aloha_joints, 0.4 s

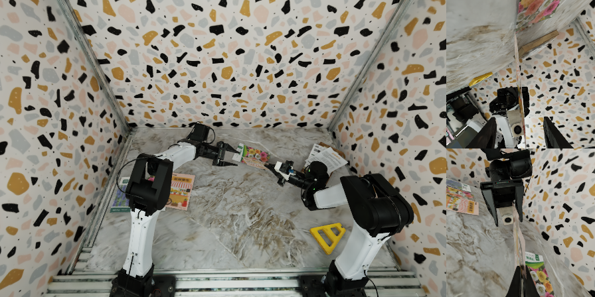R joints 5 111 36 69 -52 -32, 398 -132 143, 53 85 -5, 76 -45 46, 3. L joints -19 131 97 -18 64 -99, 444 -7 131, -3 -94 -34, 83 -21 51, 49. Camera -55 61 795, 64 -2 -77, -1 -100 1
[-0.332, 2.281, 1.692, -0.310, 1.116, -1.721, 0.52, 0.088, 1.929, 0.636, 1.196, -0.913, -0.557, 0.04]

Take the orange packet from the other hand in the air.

[-0.319, 2.297, 1.713, -0.336, 1.167, -1.752, 0.53, 0.102, 1.937, 0.624, 1.295, -0.931, -0.524, 0.00]
